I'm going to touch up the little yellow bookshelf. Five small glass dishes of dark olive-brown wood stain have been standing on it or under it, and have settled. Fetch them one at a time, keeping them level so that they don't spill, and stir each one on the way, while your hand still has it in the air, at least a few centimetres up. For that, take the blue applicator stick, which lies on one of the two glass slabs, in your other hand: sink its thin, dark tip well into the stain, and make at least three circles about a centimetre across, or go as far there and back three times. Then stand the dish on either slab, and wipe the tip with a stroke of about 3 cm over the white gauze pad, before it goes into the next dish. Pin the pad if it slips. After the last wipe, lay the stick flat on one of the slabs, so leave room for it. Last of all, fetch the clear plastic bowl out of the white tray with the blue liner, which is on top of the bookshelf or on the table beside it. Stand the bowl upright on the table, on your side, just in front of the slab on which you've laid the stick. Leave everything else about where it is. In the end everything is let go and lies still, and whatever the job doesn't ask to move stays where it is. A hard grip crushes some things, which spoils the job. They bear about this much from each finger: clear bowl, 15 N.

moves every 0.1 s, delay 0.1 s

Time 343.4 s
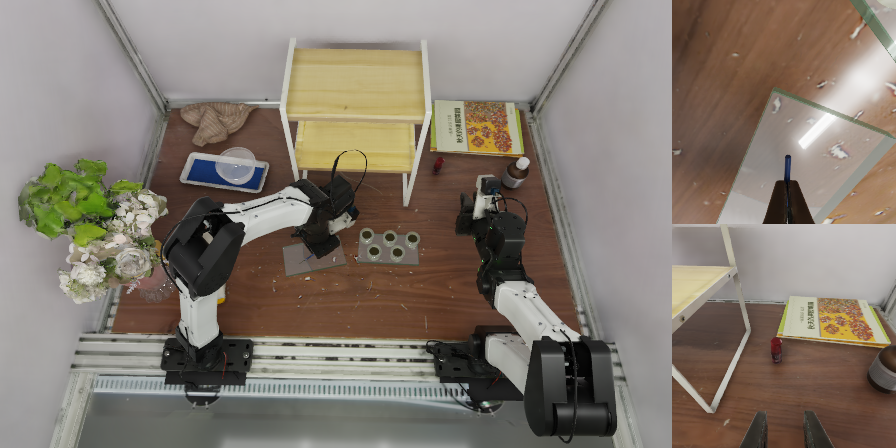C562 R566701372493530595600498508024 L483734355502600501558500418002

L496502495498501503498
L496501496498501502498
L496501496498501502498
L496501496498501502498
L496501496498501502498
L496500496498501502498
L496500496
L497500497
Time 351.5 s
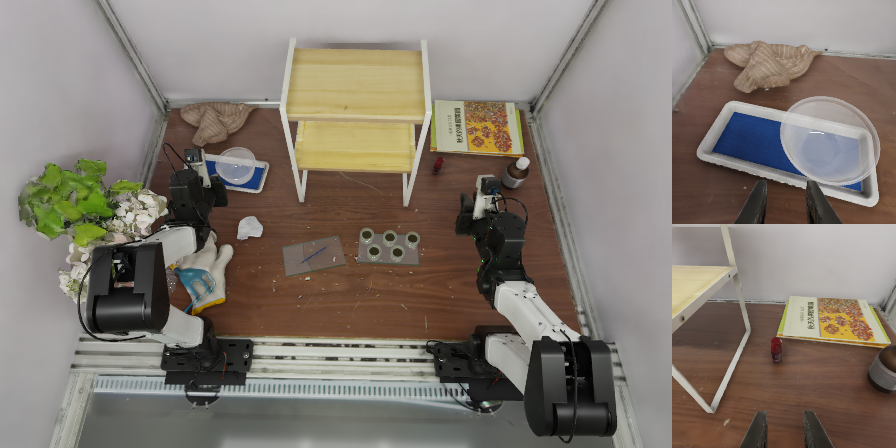C562 R566701372493530595600498508024 L412711398495547588600500506027

L496497537
L496497534
L497498529502500500500
L497500528
L498504523500500500500
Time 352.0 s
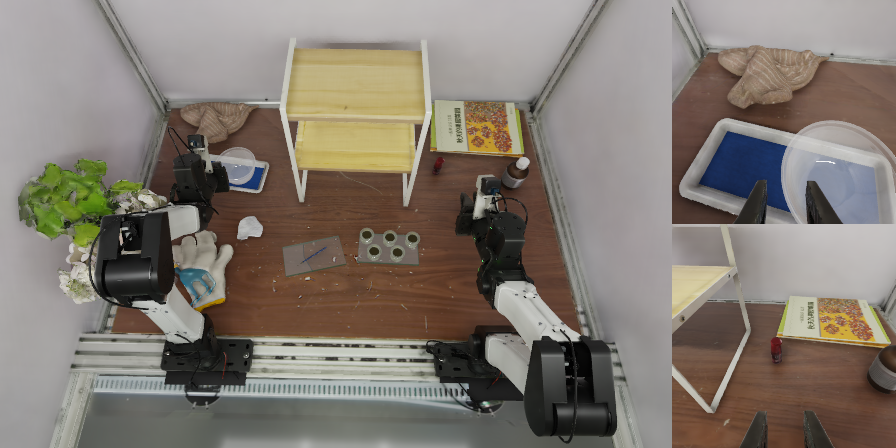C562 R566701372493530595600498508024 L411714410494548588600500507027

L498506517499501500500
L499506514
L499507511499501500500
L500507510
L500506510499501500500
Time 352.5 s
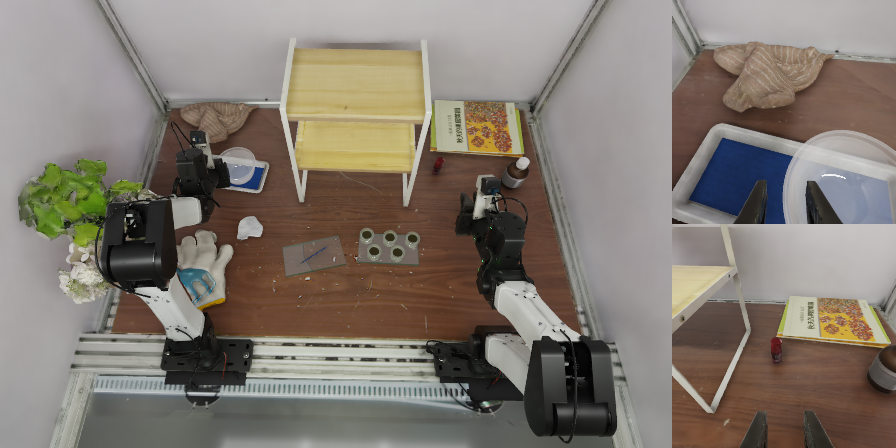C562 R566701372493530595600498508024 L410717413494550587600500507027

L500504510
L501503510
L501505509499501500500
L501503508
L501501508
